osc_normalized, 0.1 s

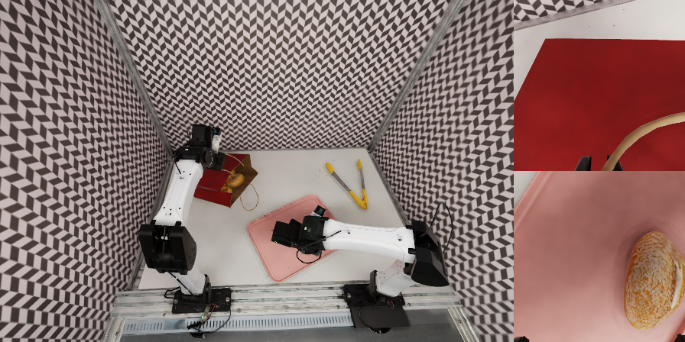R 183 -65 134, 48 -19 -86, -53 -84 -12, 85. L 438 259 263, 63 -9 -77, -23 -97 -8, 8. Camera -112 116 881, 62 -2 -78, -3 -100 0

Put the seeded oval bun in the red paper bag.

[-0.016, -0.012, -0.010, -0.002, 0.005, -0.017, -0.81, 0.000, 0.000, 0.000, 0.000, 0.000, 0.000, 0.84]
